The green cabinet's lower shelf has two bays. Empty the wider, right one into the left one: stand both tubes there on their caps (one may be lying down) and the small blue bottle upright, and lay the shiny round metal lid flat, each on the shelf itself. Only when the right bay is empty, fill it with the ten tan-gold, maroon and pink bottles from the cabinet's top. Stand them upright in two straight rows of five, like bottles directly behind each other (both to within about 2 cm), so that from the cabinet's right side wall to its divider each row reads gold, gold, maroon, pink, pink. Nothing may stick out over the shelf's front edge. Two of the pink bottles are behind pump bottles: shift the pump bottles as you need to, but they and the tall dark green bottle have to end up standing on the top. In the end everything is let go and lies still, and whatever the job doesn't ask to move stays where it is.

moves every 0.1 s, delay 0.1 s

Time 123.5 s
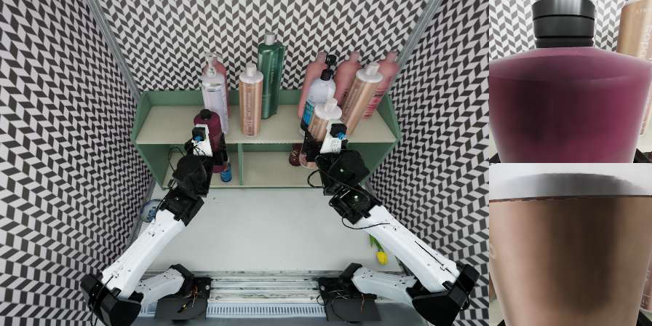C551 R558612367499487599600500501073 L473616369509490599600499491077

R514536507498497499490 L539536507499502502490
R515536507499497499490 L539534506499502502490
R516537506499496499490 L538534505
R516536506499496499490 L539534504499502502490
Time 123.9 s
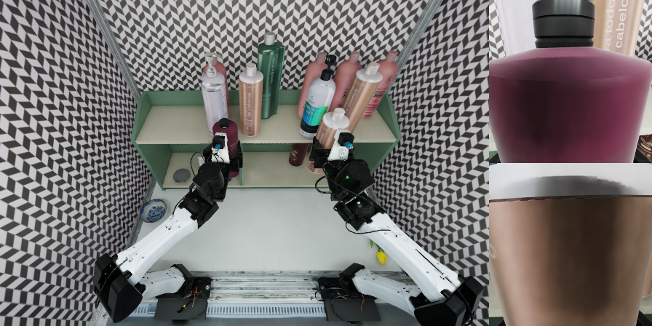C551 R567621368501488599600500499073 L486625369513490599599499487077

R516535506499497500490 L540535504499502502490
R515533505499497500490 L540537504499502503490
R516533505499496500490 L540538503499503503490
R517533505499497500490 L540539502499503503490
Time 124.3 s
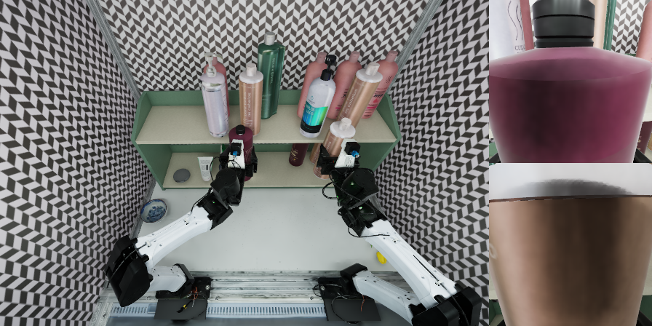C551 R574629368502489599600499498073 L496631369515489598599499485077

R519533505 L540539502498503503490
R518532504500497501490 L542537501499503503490
R518532504500497501490 L543535501499504503490
R518531504500497501490 L544533501499504503490
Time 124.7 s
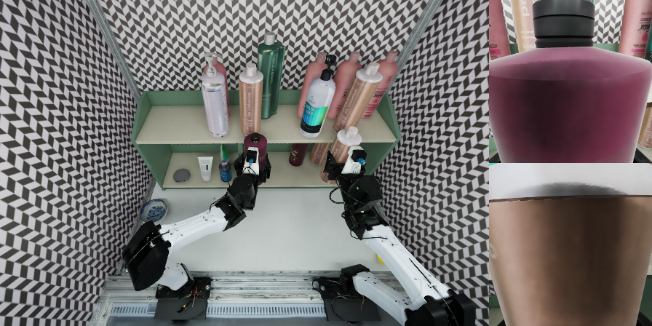C551 R583638368504490599600499496073 L509639369518489598598499482077

R518530505501497501490 L544529501500504502490
R517531506500497501490 L543526501500504501490
R516533507499497501490 L542523500501504500490
R517535508498498501490 L542523499501504500490
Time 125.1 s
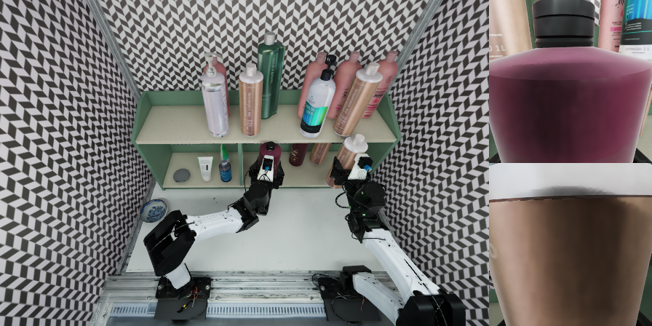C551 R592646368506489599600500494073 L523650369523491597597500477077

R518539508497498501490 L542524499501504501490
R521540506497499501490 L542527499500504502490
R522539505497499501490 L543529499500505503490
R523537504 L543530499499505503490
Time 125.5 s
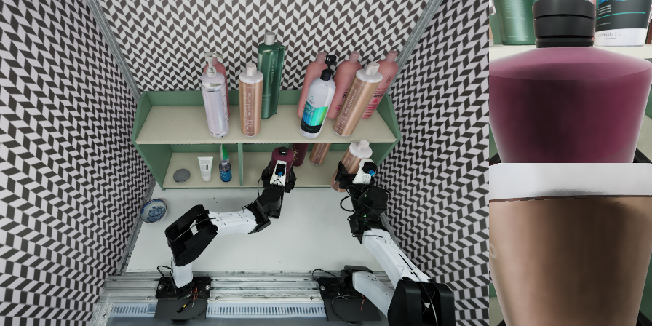C551 R600655369508492599600500492073 L535657369526489596597499474077

R520534503499498501490 L541529498499505503490
R513527502 L532524498499504503490
R511523502500498501490 L528520498500504503490
R511519501 L525517499500503502490
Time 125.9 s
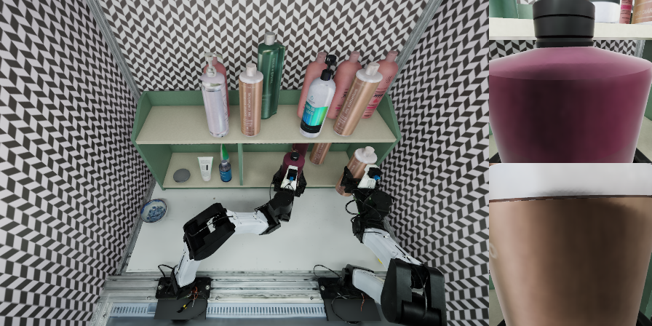C551 R607662369509493599600500491073 L544663369529490595596499471077

R514519501501499501490 L524515500500503502490
R514521500 L523516499500503503490
R510522501 L521516498499503504490
R507521501499499502490 L519516498499503504490
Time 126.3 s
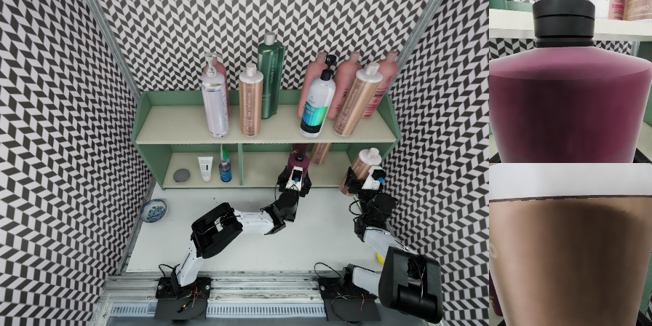C551 R612663369509489599600500491073 L550664369529488595595497470077

R506521501 L518516499499503504490
R508521500 L517516499499503504490
R509522500498500502490 L517517499499503504490
R510522500 L518517498499504505490
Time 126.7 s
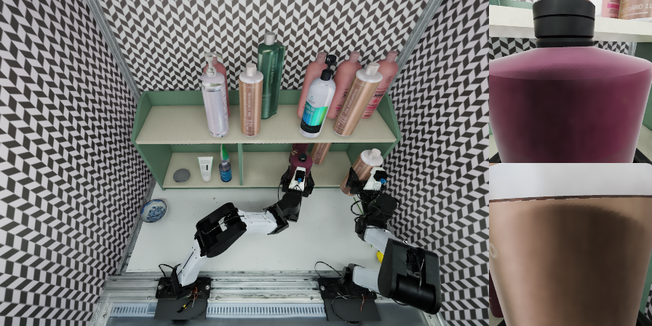C551 R614663369508487599600499492073 L552664370529487595595497470077

R507522500497500502490 L516517498499504505490
R504522500496500502490 L514515497499504505490
R502521499496500502490 L512514497499503505490
R501522500496500503490 L511513497499503505490
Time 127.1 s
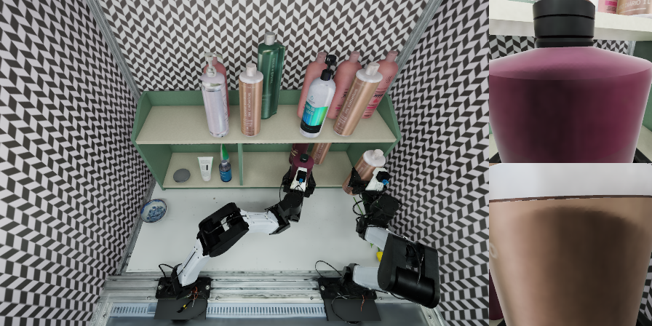C551 R615663369508485599600499492073 L553665370530487595595497470077

R502523500495500503490 L511513497499503505490
R502525500494501503490 L510513497499503505490
R502522500494501503490 L508511498499503504490
R502513500497501502490 L505506499499502503490
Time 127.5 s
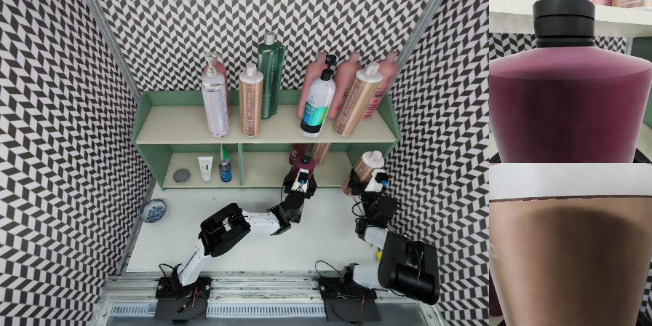C551 R615668369508488599600500492073 L556668369532488594595499468077

R502504501 L502503500
hold
R501497500
R501496499
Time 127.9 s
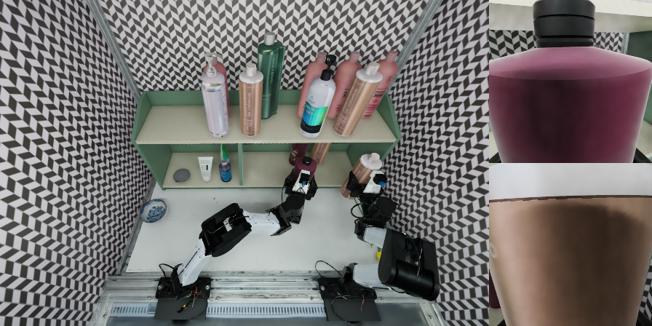C551 R615670369508490599600501492073 L556669369533489594594500467077

R501496499
R501496499 L499498500
R501496499 L499497500
R500496499 L499497500
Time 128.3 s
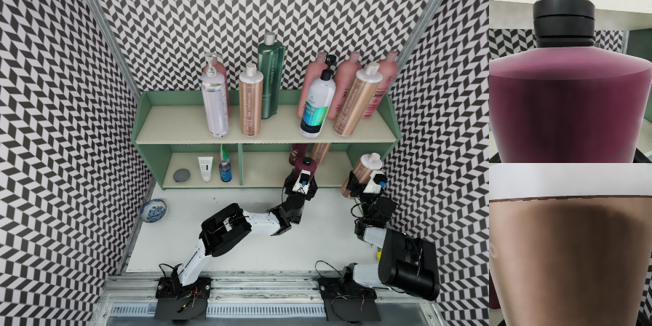C551 R616670369509490599600501491073 L556669369533490594594501467077

R500496499 L499497500
R500496499 L499497500
R501498514 L501498508
R502500529 L504500516
R503501542 L506502523
R502497548 L508508526
R500488547505499498490 L505516529
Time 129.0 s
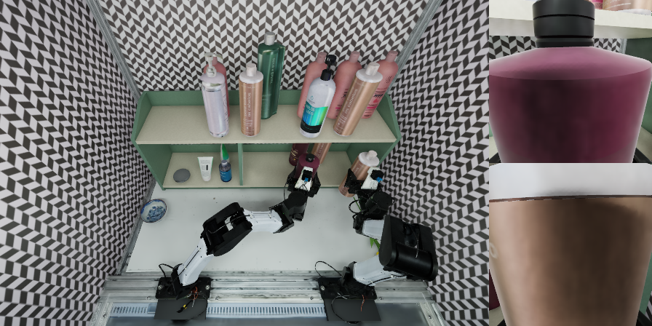C551 R617675377510495599599503490073 L559665372533487593594498466077

R501482546507500497490 L505520530498500503490
R501480547507500497490 L506520529498501503490
R501482547506500497490 L507516527
R501485547504499497490 L508513526
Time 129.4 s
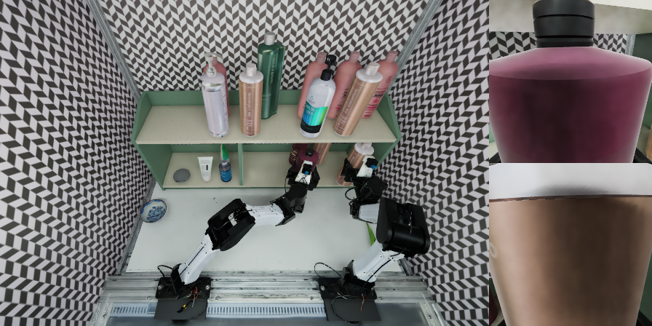C551 R619674394510492599599503490073 L561669381533488594594501467077

R501489547503499498490 L508509526
R501492547 L508507527
R500496548 L507507527
R499498548 L507508527
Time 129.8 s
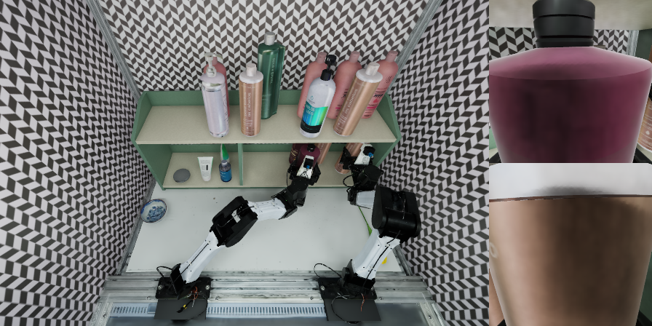C551 R620671406510488599600502490073 L564669388534488593594501466077

R499498548 L506508527
R499501546 L506510527
R499503542 L506511526
R498503531 L503511520
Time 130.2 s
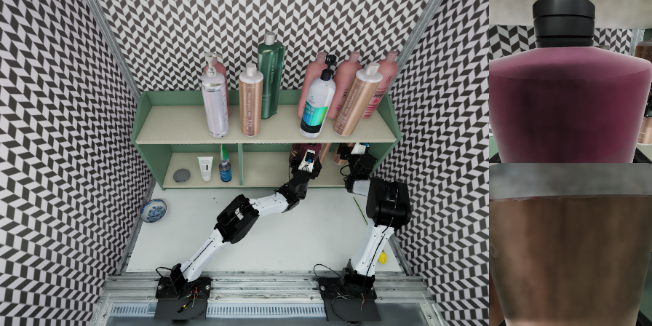C551 R622672422510488599600503490073 L567670396534488593594501466077

R496510519497500498490 L501518514
R495511510 L499522510
R494510507 L500522508499500500490
R494508507 L499520507
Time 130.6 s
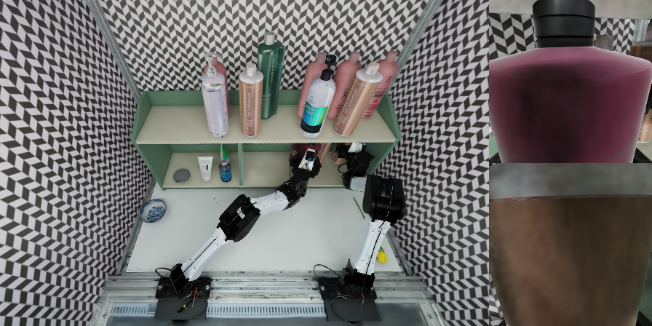C551 R622678426511493599599503489073 L568675399535491593594503465077

R494504506 L497514507
R493499505503498498490 L495507507501499497490
R493502505502498498490 L494504507501498497490
R493505505 L494507507501498497490
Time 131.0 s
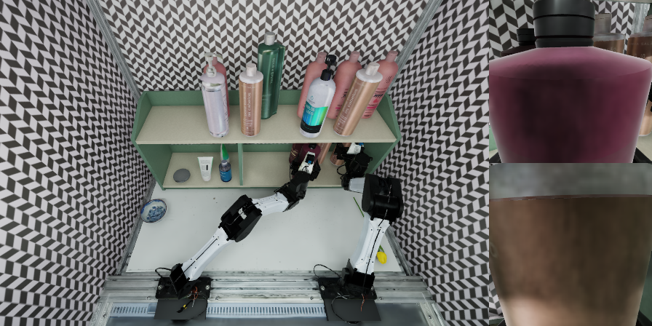C551 R623680426511492599599503489073 L569679399536492593593504464077

R493508505 L494510507501498497490
R493509505 L494511506501498497490
R493509505 L494511506500498497490
R493509505497498499490 L494511506
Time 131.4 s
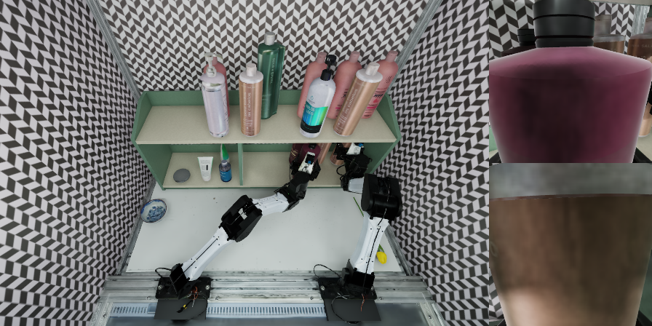C551 R623680426511489599599502489073 L569679399536491593593503464077

R493509505497498499490 L494511507
R493509505497498499490 L494511507
R494509505497498500490 L494511506
R495509504497498500490 L495511506
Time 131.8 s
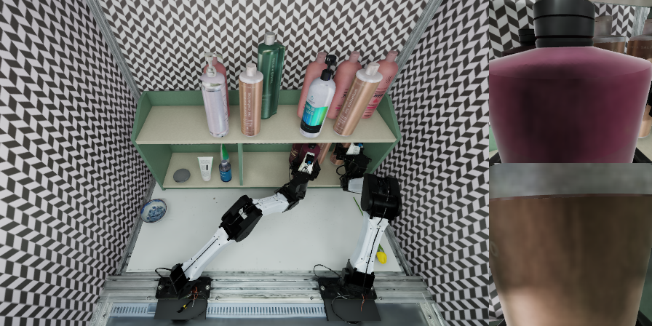C551 R622680426511489599599501489073 L569679399535490593594502465077

R496508503497499501490 L496510504
R497508502497499501490 L497510503
R497508502497499501490 L498510503498499502490
R497508502497499501490 L498510502498499503490
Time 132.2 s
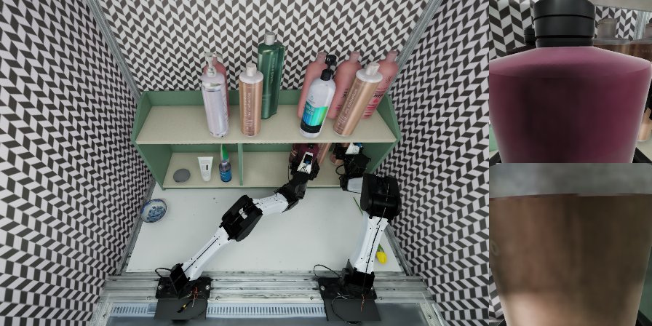C551 R622680427510488599599500490073 L568679400535488593594500465077

R498508501497499501490 L498509502498499503490
R499508501497499501490 L498509502498499503490
R499508501497499501490 L498509502498499503490
R499508501497500501490 L498509502498499503490
R499508500497500501490 L499509502498499503490
R499508500 L499509502499499503490
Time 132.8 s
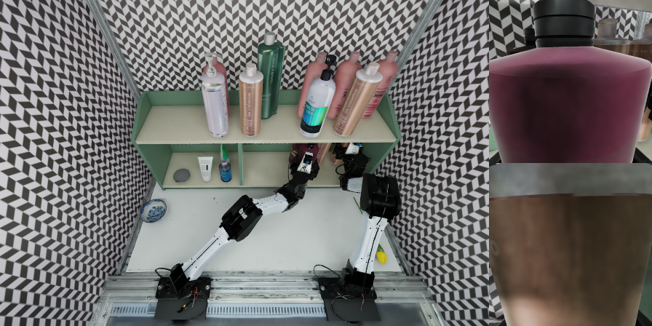C551 R622680427510489599599500489073 L568679400535488593594500465077

R499507500 L499509502
R499507500 L499508502
R499507500 L500508501
R499507500 L500508501
R499507500 L500508501
R499507500 L500508501
R499507500 L500507501
R499507500 L500507501
R499507500 L500507501
R499507500 L500507501
R499507500 L500507501
R499507500 L500507501
R499506500 L500507501
R499506500 L500507501
R499506500 L500506501
R499506500 L499506501
R499506500 L499506501
R499506500 L500506501
R500506500 L500506501
R500506500 L500506501
R499506500 L500506501
R499506500 L500505501
R499506500 L500505501
R499506500 L500505501
R500506500498499501522 L500505501498500501518
R500505500498499501522 L500505501498500501518
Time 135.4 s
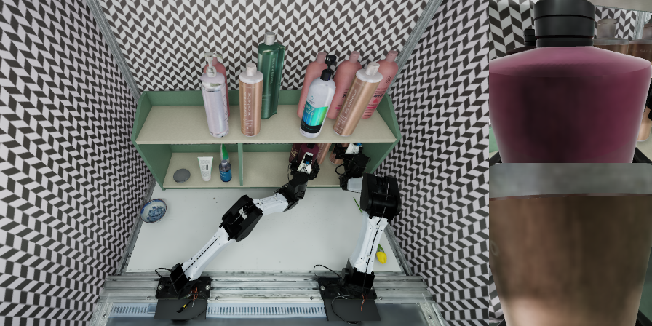C551 R622680427511489599599501489075 L568679400535488593594500465078

R499505500499499500519 L500505501498500501516
R506490498505502498500 L504499496
R509485498507502497500 L506497493
R508485498506502497500 L506497493
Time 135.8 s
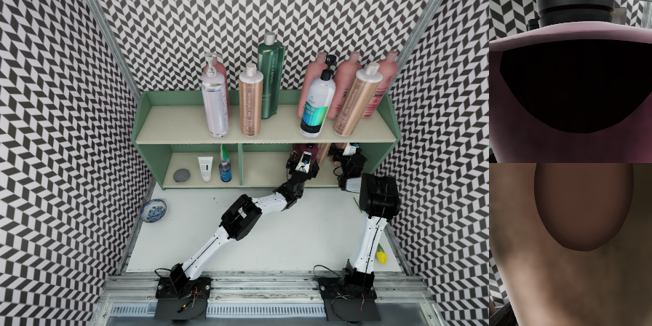C551 R619685428508496600600503492094 L567681402533490594594502467094

R507486498506502497500 L505497493
R506486499506502497500 L505497494
R505487499506502498500 L503497496
R505491499504501498500 L502497497
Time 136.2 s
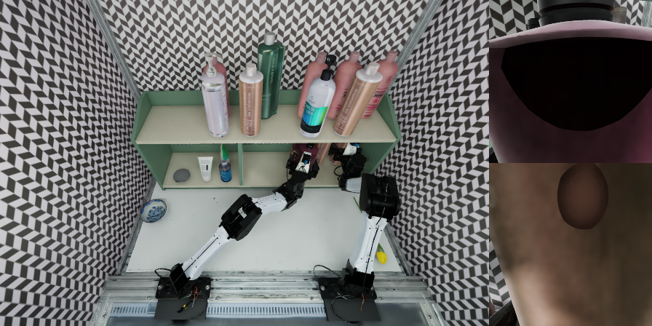C551 R619683427508493599600502492094 L567682402533490594594501467094

R504495500 L501497498
R504499500 L501497498
R501487487503501499500 L497483488503500496500
R498474474506500498500 L492469478505500494500
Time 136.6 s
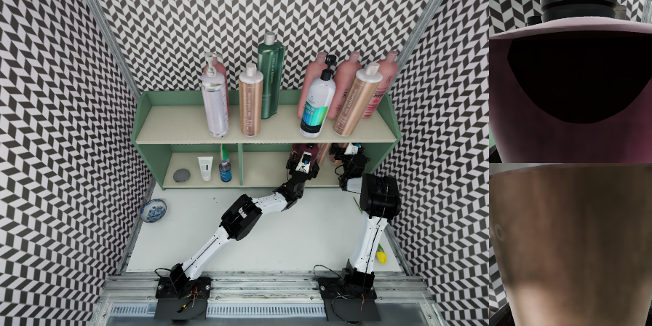C551 R620682427509490599600501491094 L567683401534491594594501466094

R496470462507500498500 L488461468506500492500
R496459457509500498500 L485444463508500489500
R495458455510499498500 L484437460509500487500
R494467454508499498500 L483441458509500487500
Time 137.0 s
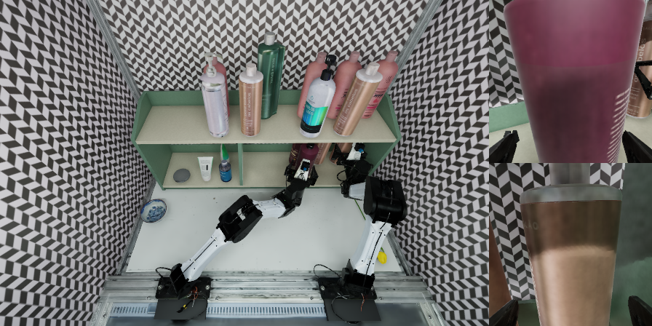C551 R620677414510487599600500490094 L563682391534493594594502466094

R493478453505499499500 L478449463508499490500
R493485454503499500500 L473455468506499492500
R493485454503499500500 L467453478506498494500
R493484454503499500500 L463448486506497494500
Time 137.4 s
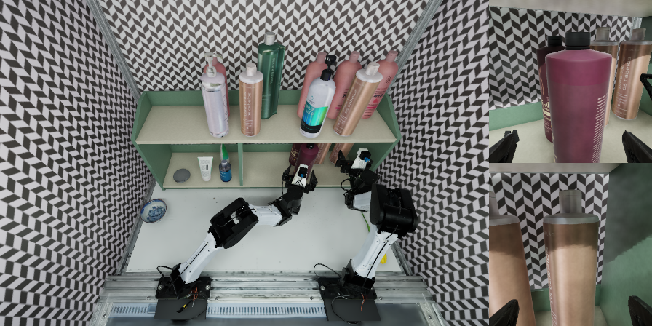C551 R619676402510486599600500490094 L558677381533491594594500467094

R493485454503498500500 L461444492506496494500
R493486454502498500500 L460447496505496495500
R493488458500497501500 L459451496504497497500
R493490461498497502500 L457455498503497498500
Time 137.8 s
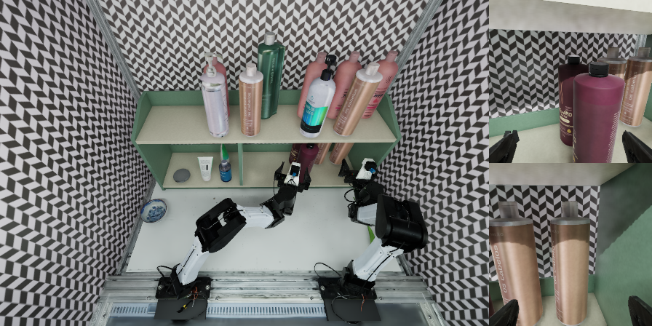C551 R618673387510486598599499490094 L547666377530488595595498470094

R493492470497496502500 L463463498502497499500
R496478476495495503500 L459459495502497500500
R500463480494494504500 L452456493502498501500
R503446485494493504500 L443451491502497501500
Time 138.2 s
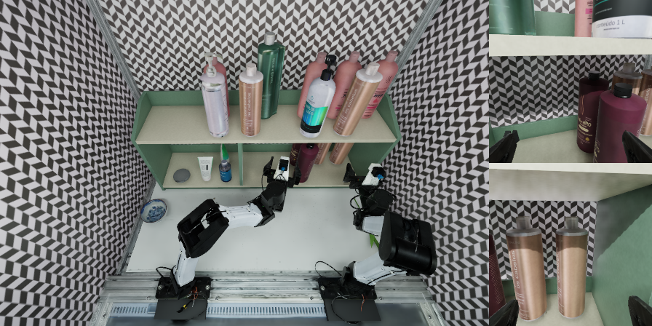C551 R617663376507484598600497493094 L533656376525489596597499474094

R504439493493492505500 L439445492502497500500
R504446500490491506500 L442446490502498500500
R504455502487490508500 L445453490501499502500
R506459504486490509500 L447459490500499503500
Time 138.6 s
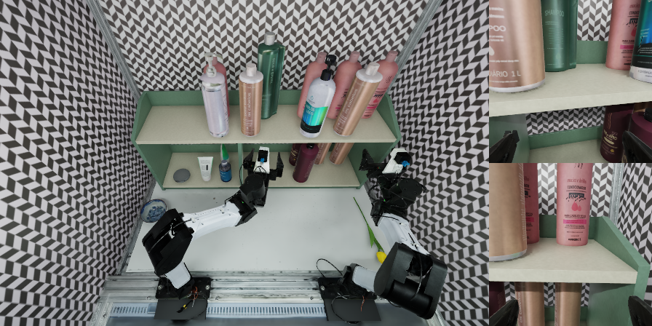C551 R621635373501479598600494498094 L512638374519486597598497481094

R507456504487491509500 L448462491499499503500
R505453510490491508500 L451460490499499503500
R505456518491492507500 L453457489500500502500
R502478527491494508500 L459460490500500501500
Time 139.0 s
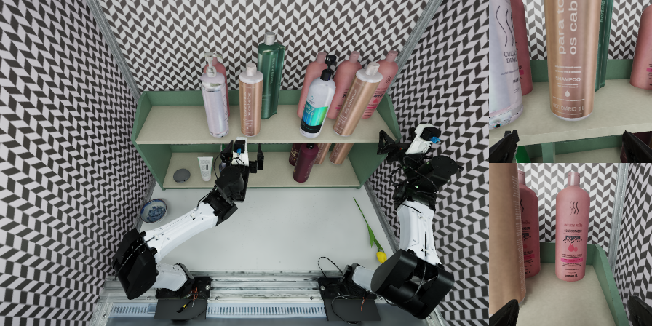C551 R624611376494480598600493505094 L494626371514487598599499486094

R500494530491496508500 L464460491
R497503530492498507500 L467462491502501500500
R496504523494499506500 L479473493
R496502521496500505500 L479472493502502500500
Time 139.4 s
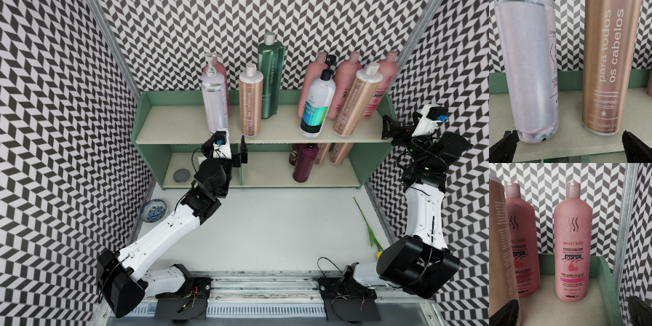C551 R625608384491484598600496509094 L483617370510487599599499489094

R497501522497501504500 L476468493502501499500
R497500526498501503500 L471461493503500498500
R498502521497502503500 L477463491504501497500
R499500519497502503500 L484468497504502498500
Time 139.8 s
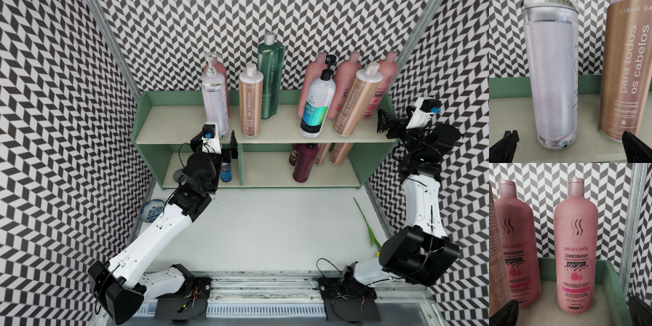C551 R623608392490485598599498510094 L474610370507488599600499493094

R499496518497502503500 L490475504502502499500
R499494518498502502500 L492477509
R499498517497502502500 L495480510501502500500
R500501514496502503500 L497483508
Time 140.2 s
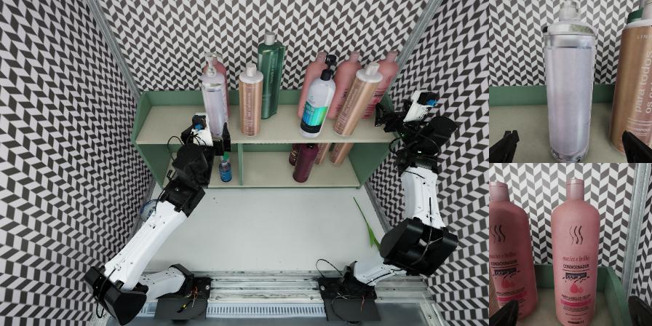C551 R623605397490484598600498510094 L470606373506488599600499494094

R499503511496502503500 L499485504501503500500
R499502509496501502500 L500485503502503499500
R499502509496501502500 L501484503502503499500
R499501510496501502500 L501483505503503499500
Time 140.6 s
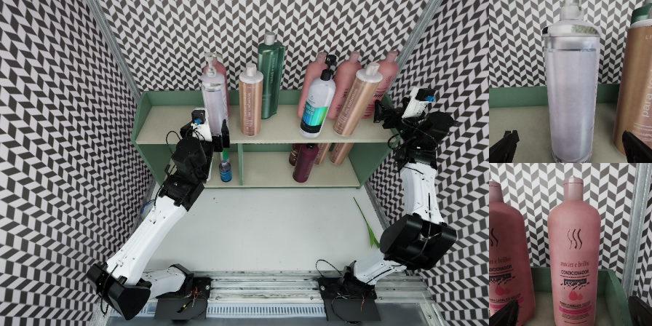C551 R624604400491485598600499509094 L470605375506490599600500494094

R499502511496501503500 L501482505503502499500
R498502510496501503500 L500483504503502499500
R499504507496501502500 L500483501503502499500
R499505505497501502500 L499485499504502498500
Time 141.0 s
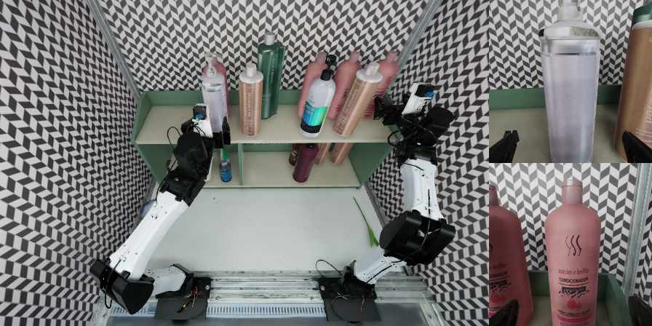C551 R624604402491486599600499509094 L470604377507491599600501493094

R498505503497501502500 L499485498504502498500
R498504503497501502500 L499485497504502498500
R498504503497501502500 L499486497504502498500
R498504503497501502500 L499486497504502498500
R499503502498501502500 L499487498504502498500
